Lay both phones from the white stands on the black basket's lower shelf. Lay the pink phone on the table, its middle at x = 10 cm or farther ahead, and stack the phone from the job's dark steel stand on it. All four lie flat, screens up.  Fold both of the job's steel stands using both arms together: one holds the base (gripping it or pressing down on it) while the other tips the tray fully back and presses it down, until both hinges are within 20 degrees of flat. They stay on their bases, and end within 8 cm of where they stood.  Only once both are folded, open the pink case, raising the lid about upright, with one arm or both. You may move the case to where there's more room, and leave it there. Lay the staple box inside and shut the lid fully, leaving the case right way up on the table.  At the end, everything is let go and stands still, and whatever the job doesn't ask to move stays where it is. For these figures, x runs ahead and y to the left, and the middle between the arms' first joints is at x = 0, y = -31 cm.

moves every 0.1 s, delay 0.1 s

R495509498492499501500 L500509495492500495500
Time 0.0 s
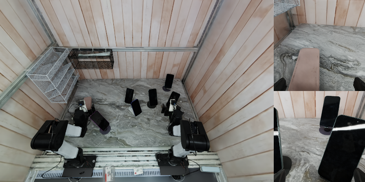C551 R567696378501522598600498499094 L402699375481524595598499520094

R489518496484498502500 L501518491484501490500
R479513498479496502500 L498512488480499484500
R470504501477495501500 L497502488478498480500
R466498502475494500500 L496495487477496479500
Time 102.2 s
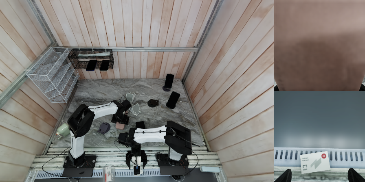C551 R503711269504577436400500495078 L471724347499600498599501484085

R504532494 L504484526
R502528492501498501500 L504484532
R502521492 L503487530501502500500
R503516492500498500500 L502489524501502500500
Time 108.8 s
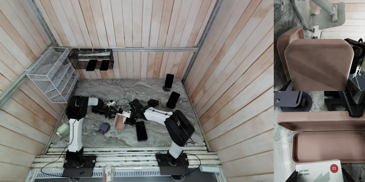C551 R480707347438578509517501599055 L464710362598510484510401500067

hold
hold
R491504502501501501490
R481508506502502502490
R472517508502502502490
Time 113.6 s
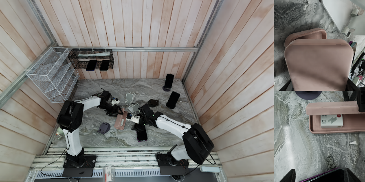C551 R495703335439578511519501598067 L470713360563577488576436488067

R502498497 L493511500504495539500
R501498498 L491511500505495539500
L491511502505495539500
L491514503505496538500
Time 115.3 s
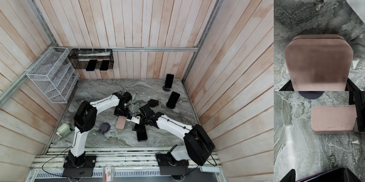C551 R496702334438578510518502598067 L473718360500600498599500484074

L499500501501500501513
hold
hold
hold
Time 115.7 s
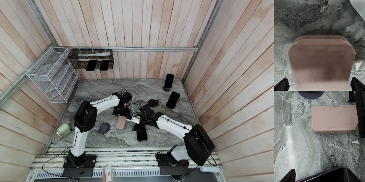C551 R496702334438578510518502598067 L472718361499600499599501485087

L499491497499500500500
L497481495498500501500
L499471498499500500500
L502466501501500499500
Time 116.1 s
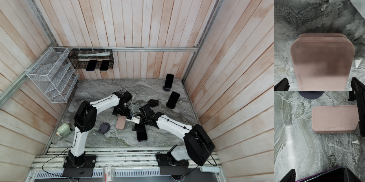C551 R496702334438578510518502598067 L472715360498600498599501485087

L501474500
L499483498
L498489496
L499490497
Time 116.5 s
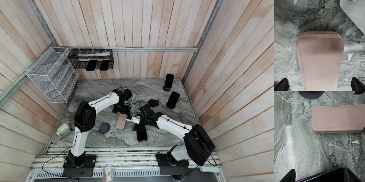C551 R496702334438578510518502598067 L473711361498600498599502485087

L500490499
L501490499
L501490500
L501490500
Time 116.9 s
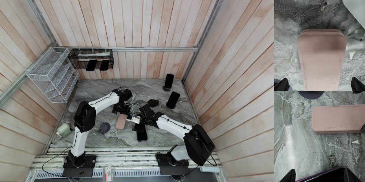C551 R496702334438578510518502598067 L472711361498600497599502485087

L501492500
L501495500
hold
L501502500
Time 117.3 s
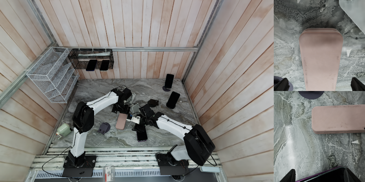C551 R496702334438578510518502598067 L472708361499600499599501485087

L501502500
L501502500
L501502500
L501502500
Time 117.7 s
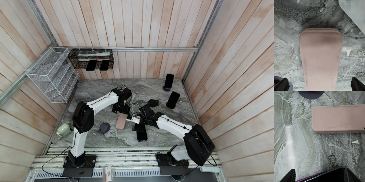C551 R496702334438578510518502598067 L473708361499600499599501485087

L500502500
L500502500
L500502500
L500502500
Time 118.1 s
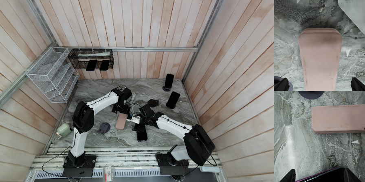C551 R496702334438578510518502598067 L473708361499600500599501485087

L500502500
L500502500
L500502500
L500502500
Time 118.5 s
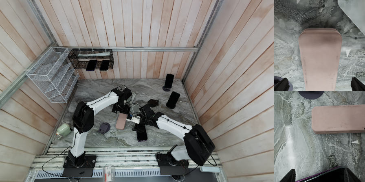C551 R496702334438578510518502598067 L473708361499600500599501485087

L500502500
L500502499
L499503499
L499503499
L499502499
L499502499
L499502499
L499502499
L499502499
L499502499
L499502499
done
